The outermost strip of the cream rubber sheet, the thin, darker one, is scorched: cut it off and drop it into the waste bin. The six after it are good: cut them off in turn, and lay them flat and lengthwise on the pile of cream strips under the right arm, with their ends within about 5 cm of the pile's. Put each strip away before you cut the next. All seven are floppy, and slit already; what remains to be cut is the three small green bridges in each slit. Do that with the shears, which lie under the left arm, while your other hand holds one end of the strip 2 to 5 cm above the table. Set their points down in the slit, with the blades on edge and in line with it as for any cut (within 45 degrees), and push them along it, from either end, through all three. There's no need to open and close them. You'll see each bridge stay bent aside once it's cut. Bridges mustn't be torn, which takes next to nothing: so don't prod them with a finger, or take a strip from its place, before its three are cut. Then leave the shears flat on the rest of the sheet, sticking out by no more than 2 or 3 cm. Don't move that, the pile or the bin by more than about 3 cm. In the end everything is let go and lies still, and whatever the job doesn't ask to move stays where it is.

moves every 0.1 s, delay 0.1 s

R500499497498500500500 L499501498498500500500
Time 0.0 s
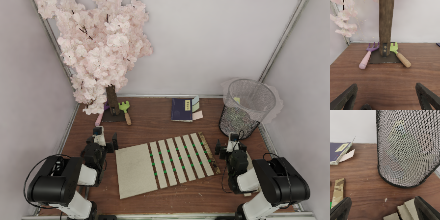C549 R587700378515524596599491487091 L432696384496521598600498505091

R499497494496499500500 L497502496496500500500
R499492485491498501500 L494503491490499499500
R498490477486497502500 L490504486486498499500
R497493468478495503500 L487508481480498498500
R496502463470494503500 L486515479474498497500
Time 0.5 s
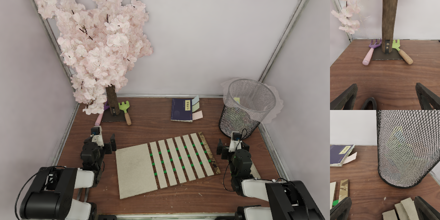C549 R586690373512526596599492490091 L429695380493529595600498508091

R496512457463494503500 L486520476470498496500
R495520451458493503500 L488524473467499496500
R495522447457493504500 L488527469465499495500
R495518444458493504500 L489526467465499495500
R494511444461492504500 L489523465466500496500
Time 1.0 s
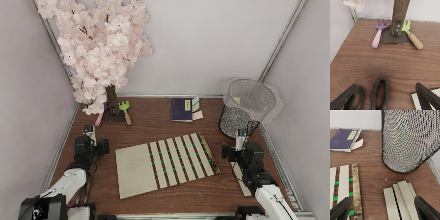C549 R586685361505557582600493499091 L422699373490559580599497514091

R493505444463492504500 L490519465468501496500
R493503449469492503500 L489516465469500496500
R493503455473493503500 L490516465469500496500
R494507466480495502500 L496513473476501497500
R496507475486496502500 L496512474478502497500
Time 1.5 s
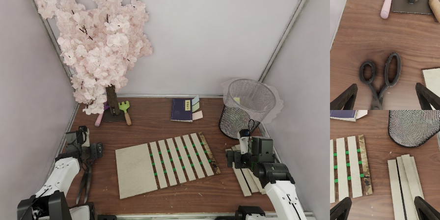C549 R585682348498578562600497506091 L416704364490581558598499518091

R497504483491497501500 L496508476480502497500
R497500489494498501500 L493505479481500497500
R497497494497498501500 L496502484487501498500
R498495496 L498502485488501498500
R498496497 L497502486489501498500
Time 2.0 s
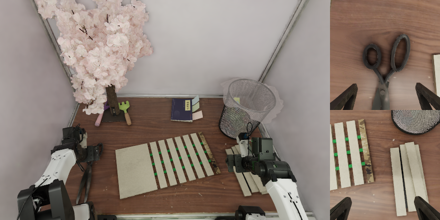C549 R585684344497584554600499508091 L414707357493592538598500519091

R498496497 L496500489489500498500
R499496498 L495500489490500499500
R499498499 L495500488490500499500
L495500488490500499500
L496499491492500499500
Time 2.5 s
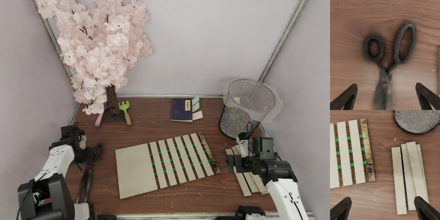C549 R584683343495584553600500509091 L412709354495596528598500520091

L498498493494501500500
L498497495496501500500
L498497496497501500500
L498496498
L498497498
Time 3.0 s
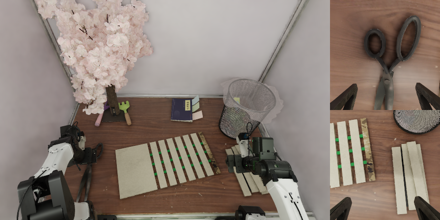C549 R584683343495584553600500509091 L412709353495597524598500519091

L499497499
L500499498
hold
hold
hold
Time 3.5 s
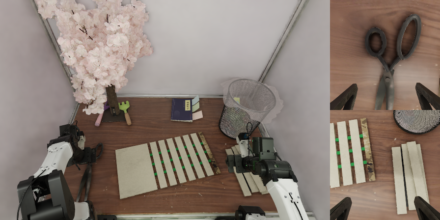C549 R584683343495584553600500509091 L412708352495597523598500519091

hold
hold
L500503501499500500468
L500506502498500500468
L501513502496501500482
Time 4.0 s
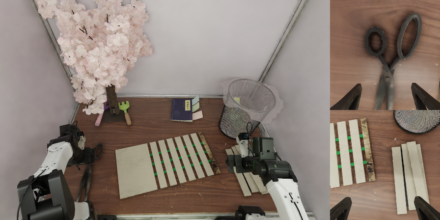C549 R584683343495584553600500509091 L412709352496598521598500519060

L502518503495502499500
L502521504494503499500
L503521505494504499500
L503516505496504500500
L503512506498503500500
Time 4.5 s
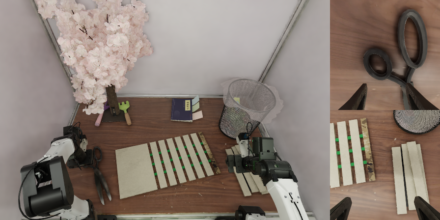C549 R584683343495584553600500509091 L412717351498599511599500517060

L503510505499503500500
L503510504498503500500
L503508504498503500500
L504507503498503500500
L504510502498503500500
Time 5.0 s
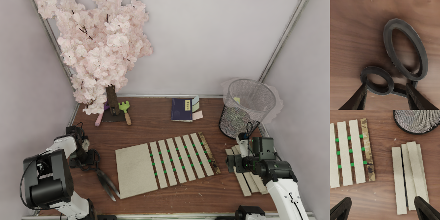C549 R584683343495584554600500509091 L412720352498600508599501515060

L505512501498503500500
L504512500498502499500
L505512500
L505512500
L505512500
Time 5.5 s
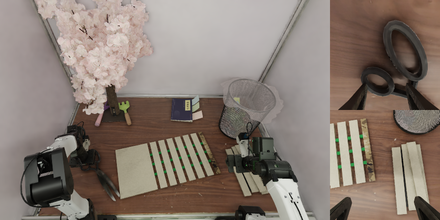C549 R584683343495584554600500509091 L412720352497600506599502514060

L505512500
L505512500
L505512500
L505512500
L505512500
L505512500
L505512500
L505512500
L505512500
L505512500
L505509500
L505505500
L505497500
L506489499500500499500
L509483498501496500500
L512480495502491500500
L517483491504484502500
L519488489506478502500
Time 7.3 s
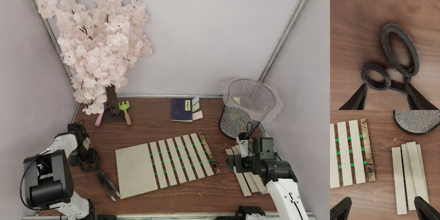C549 R584683343495584554600500509091 L414715353496600509598502519060

L520495486506474503500
L519501482505470503500
L518501484506469503500
L516500486507467504500
L514501488507468503500
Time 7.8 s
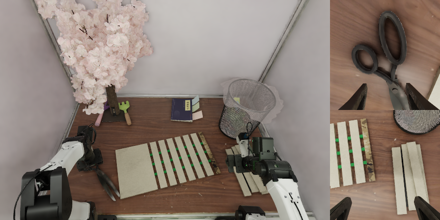C549 R584683343495584554600500509091 L422713348489599513588503546060

L512504489506469503500
L507511490502473500500
L504516491499478498500
L500518494497485496500
L499520495495491495500
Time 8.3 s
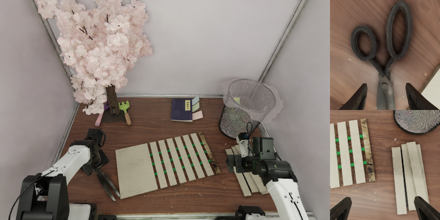C549 R584683343495584554600500509091 L426715347485598513574502568060

L500519495494495494500
L500516495495496495500
L502514496496498495500
L502512497497499494500
L501512497497499494500
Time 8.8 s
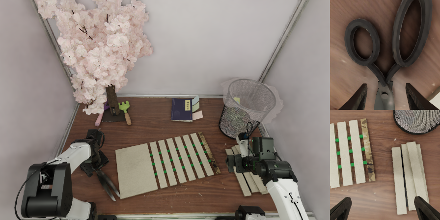C549 R584683343495584554600500509091 L425720347490599507569502572060

L501511497497500495500
L503508497498501496500
L503505498499501497500
L502503498
L502503497
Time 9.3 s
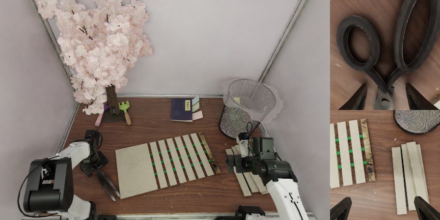C549 R584683343495584554600500509091 L425722347494600505569501572060

L502503497
L502503497
L501503496
L501503496
L501503496
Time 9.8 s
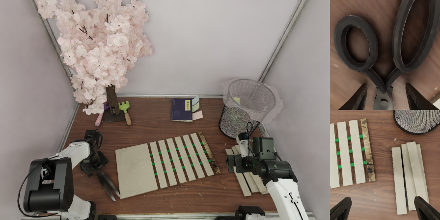C549 R584683343495584554600500509091 L425722347495600505569500572060

L500502496
L500502497
L500501498
hold
hold
L500501499499500500460
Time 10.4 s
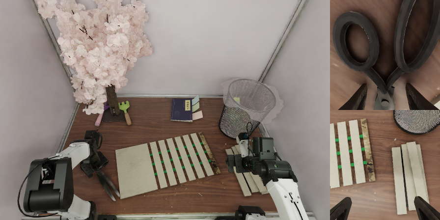C549 R584683343495584554600500509091 L425723346495600505569500572060

L500501499499500500460
L500500500500500500460
L501500500500500500476
L501500499499500500477
L501500499499500500477
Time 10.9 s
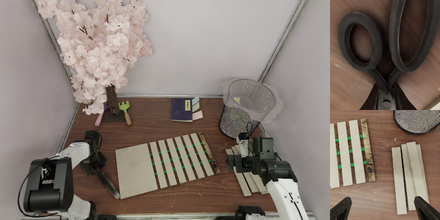C549 R584683343495584554600500509091 L425723346495600504569501572023

L501500499499500500477
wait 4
R499502501500500500460 L501497499
R498504501501499500460 L501493498500499500490
R495510503503498500460 L503482497501499501490
R492516504504497501476 L505472496502499502490
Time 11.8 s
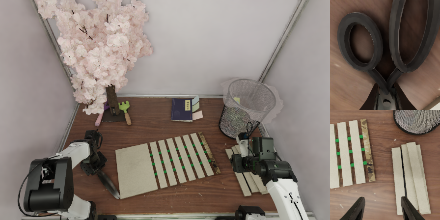C549 R584684344495584554600499509043 L425723346495600504569501572023

R488521507506496501485 L513461502505501502490
R486520510508495502500 L518451515510503502490
R486518512509496502500 L524451532515505500490
R487514513510497502500 L527457540516505498490
R489510513510497502500 L528465538515505497490
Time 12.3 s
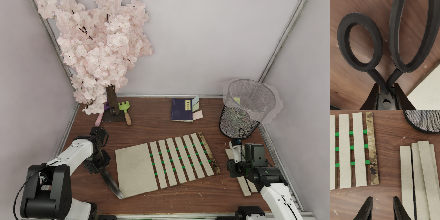C549 R579695344491582557599500517028 L433713347496600504573500569023

R490509513510498502500 L530469538514505496490
R490509512509498502500 L533472539513506495490
R489510512509497502500 L535472543514506495490
R492505510507499502500 L527473538514505495490
R493505510508499502500 L528472540515505495490
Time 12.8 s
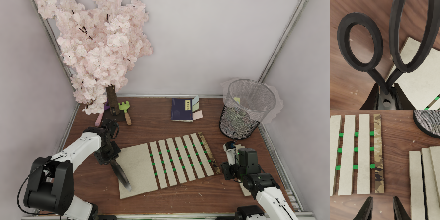C549 R576701346487578561598500521028 L444710354501600509578494563023

R492505510508499502500 L530471542516505494490
R491511509508498502500 L537469547517507493490
R493506508506499502500 L531470542517505493490
R494504510507499502500 L533468544518505493490
R494503511508499502500 L535468545518506492490
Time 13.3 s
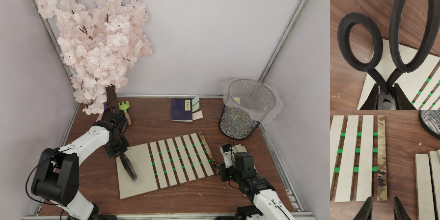C549 R574705348485574566597499524028 L454707362506599513581488557023

R494508510508499502500 L541466550518507492490
R495507507506499502500 L534467545518506492490
R497504509507500502500 L536465546519506491490
R497501511508500502500 L538464546519507491490
R497504510509500502500 L544463550520508490490
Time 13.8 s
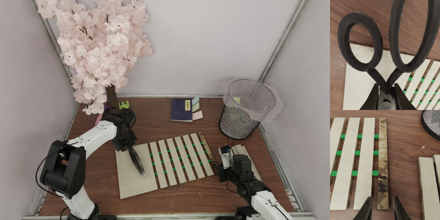C549 R572709350483569570597499525028 L464706371511598517585481550023

R498502508507500502500 L539464545520507490490
R498500508507500502500 L540462546521507489490
R498498509507500502500 L542461547521508489490
R499499508507500502500 L548459552522509488490
R499499506505500501500 L541460546521508489490
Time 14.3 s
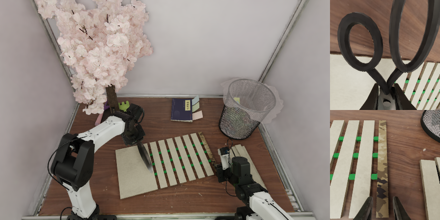C549 R572712352482565574597498525028 L475705380518596521587475543023

R499497505504500501500 L532459538520506490490
R498497504503500501500 L533457539520507490490
R499498503503500501500 L541457545521508489490
R499499502 L539457543521508489490
L545456545522509487490
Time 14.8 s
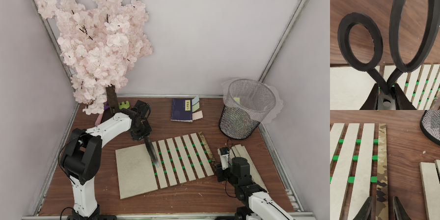C549 R572712353482564575597498525028 L484705387523594525588469537023

L536455538520507488490
L542453544522508487490
L549451548524510486490
L544451544523509487490
L548449546524510486490
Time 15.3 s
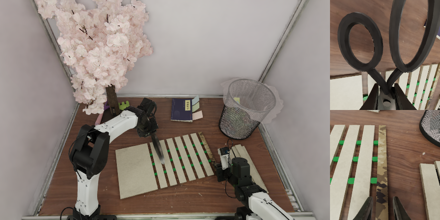C549 R572711353482563576597498525028 L493706393529592527588464530023

L538448538522508487490
L532448535521506488490
L538448539522507486490
L535448536522507487490
L543448541523509486490
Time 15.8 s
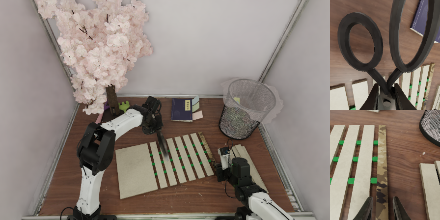C549 R572711353482563576597498524028 L499706398533590528588460525023

L537447535522508487490
L540445538523508486490
L534444533522506486490
L533443533522506486490
L534446534523506486490
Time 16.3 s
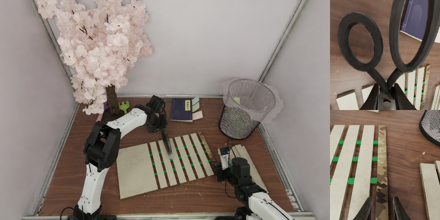C549 R572711353482563576597498524028 L504708401536589529588457520023

L536448536523507485490
L534447535523506485490
L534446534523507485490
L531442532523506486490
L530439531523505486490
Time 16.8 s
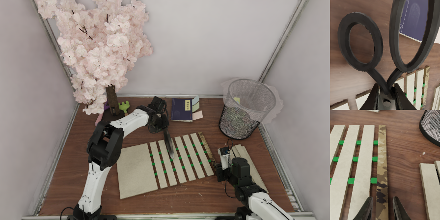C549 R572712353482563576597498524028 L507711403539587529588455518023

L528438530522505487490
L527438529522505487490
L526439529521504487490
L527441529521505487490
L525447528521504487490
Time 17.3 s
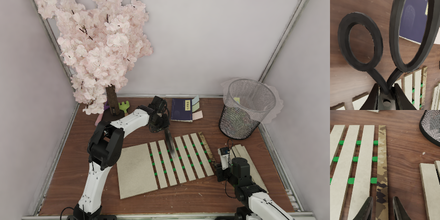C549 R572712353482563576597498524028 L509708405541585532587452514023

L521458524518503488490
L515469518515502490490
L512475515513502491490
L510479514513501491490
L509479513512501492490
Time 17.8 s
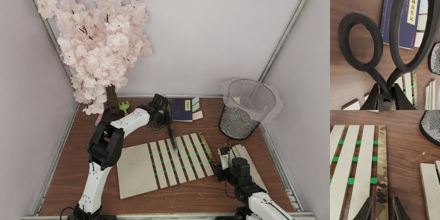C549 R572712353482563576597498524028 L512706408546581536584447510023

L509476513512501492490
L510471515513501492490
L510470516513501492490
L509470515512501493490
L509471514512501493490
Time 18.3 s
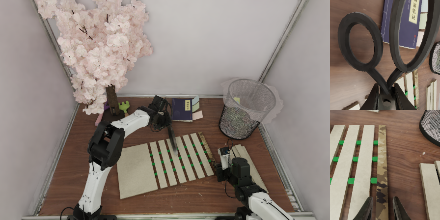C549 R572712353482563576597498524028 L512707408547580537584447509023

L508472513511501493490
L507473512510501494490
L506473510509500495490
L505475509508500495490
L503479507507500496490
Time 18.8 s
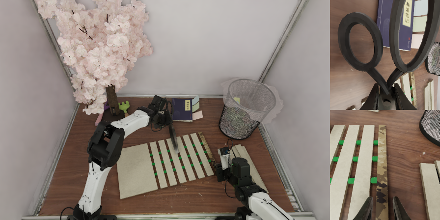C549 R572712353482563576597498524028 L514703410550576541582443505023

L502489505504500498490
L500499502
L499507500
L498508499
L498508499
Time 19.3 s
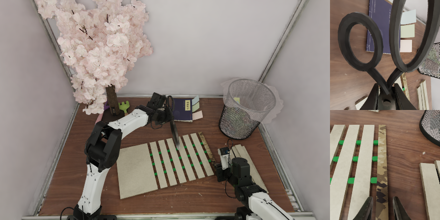C549 R572712353482563576597498524028 L515698411553572545580440502023

L499508499
L499508499
L499508499
L499508499
L499507500
L499507500
L499506501
L500506501
L500505501
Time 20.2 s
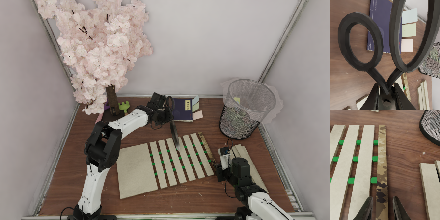C549 R572712353482563576597498524028 L515698411552573544581441502023

L500505501
L500503501
hold
hold
L501497501
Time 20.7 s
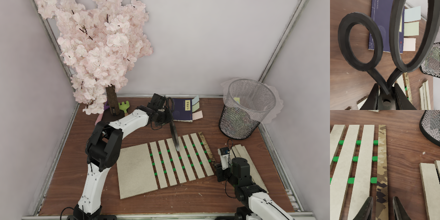C549 R572712353482563576597498524028 L515700411552574543581441503023

L501497501
L500498501
L500498501
L500498501
L501498501
L500498501
L504497503501500498490
L507496506502500496490
L517494512505502491490
L525493518508503486490
L536489524511504480490
L544485527513505477490
L537481522512504480490
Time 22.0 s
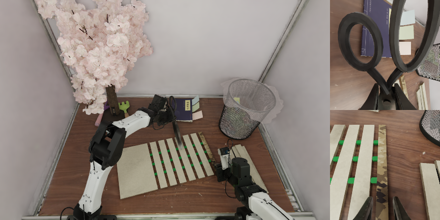C549 R572712353482563576597498524028 L519702416558567546576435499023

L541475522513505478490
L544470522515506476490
L539469519514506478490
L538471517514506478490
L535472514513506480490
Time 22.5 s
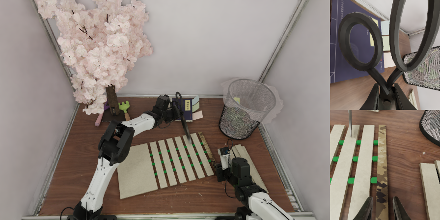C549 R572712353482563576597498524028 L531702424570550551562422490023

L534471515513506480490
L532473511512506482490
L528474506512505483490
L523474502510505486490
L519475497509504489490
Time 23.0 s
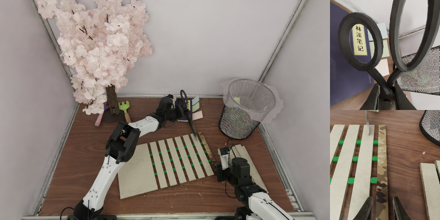C549 R572712353482563576597498524028 L539703429578535552549415482023

L515475494508504491490
L513476494508503492490
L512478492508503492490
L510482490507502493490
L509485488506502494490
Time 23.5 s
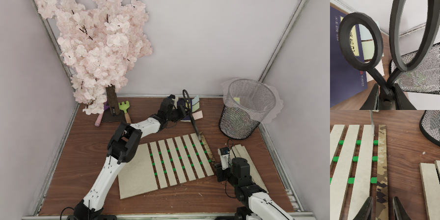C549 R572712353482563576597498524028 L542701428580531551546414479023

L508485488505502495490
L507480492505502495490
L505476494506501495490
L504476495507501495490
L504476496507501495490
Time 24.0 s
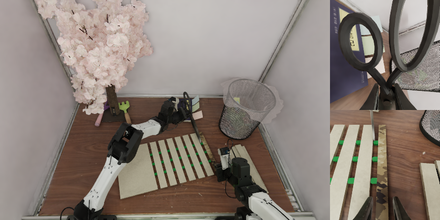C549 R572712353482563576597498524028 L543704426581531550546413480023

L505476496507501495490
L505476495506501495490
L504477496506501496490
L504477496505501497490
L504478497505501497490
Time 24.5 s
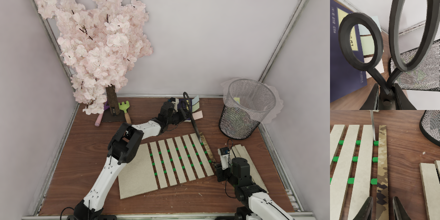C549 R572712353482563576597498524028 L543703425581528551544413479023

L503479499504501498490
L500482502504500498490
L498486504503500498490
L497491505
L497496504
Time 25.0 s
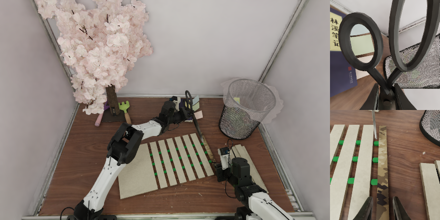C549 R572712353482563576597498525028 L545698424583525551542413475023

L498500503
L498501502
L498501502
L499500502
L498501502
L499501502
